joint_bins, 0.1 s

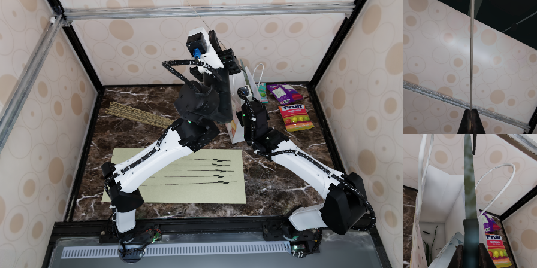R joints 34 79 61 -3 42 -13, 400 -167 293, 95 -16 -27, -2 -90 44, 17. L joints -64 107 128 21 -60 13, 312 -4 633, 94 6 35, -9 -91 40, 1. Camera -172 27 985, 53 -1 -85, -1 -100 0

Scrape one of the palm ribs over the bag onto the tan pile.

130 129 129 127 130 129 0 127 132 134 126 127 129 0
